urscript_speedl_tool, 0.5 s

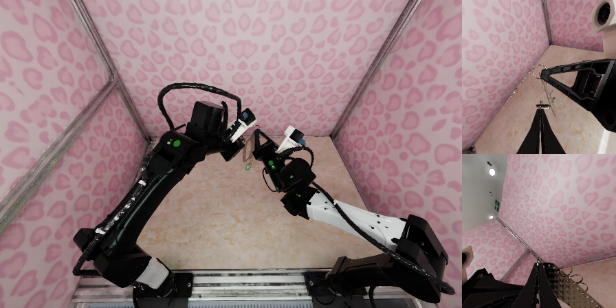R 86 403 425, -37 -30 88, 50 73 46, 2. L 25 411 404, 58 54 61, 56 29 -78, 2. Camera 800, -1 77 64, 100 1 0

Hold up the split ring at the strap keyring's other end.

speedl(in_tool([0.001, 0.001, 0.000, 0.00, 0.01, 0.00]), a=5) # right
rq_move(255) # right
speedl(in_tool([0.000, -0.001, 0.000, 0.00, 0.01, 0.00]), a=5) # left
rq_move(255) # left
